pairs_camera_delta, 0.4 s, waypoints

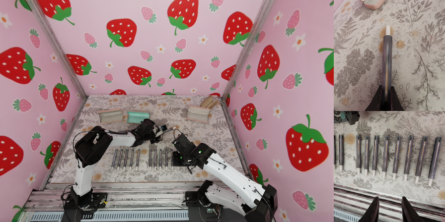R 54 255 772, -28 37 88, 96 8 27, 34. L -44 151 997, 56 2 83, 39 88 -28, 13. Camera 893, 3 -65 -76

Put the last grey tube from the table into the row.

R: position x=-8 y=-41 z=-9 rotation rx=-5.3 ry=-13.1 rz=-12.6 grip=+1 | L: position x=-13 y=-22 z=-42 rotation rx=+13.0 ry=+11.0 rz=+8.7 grip=-13
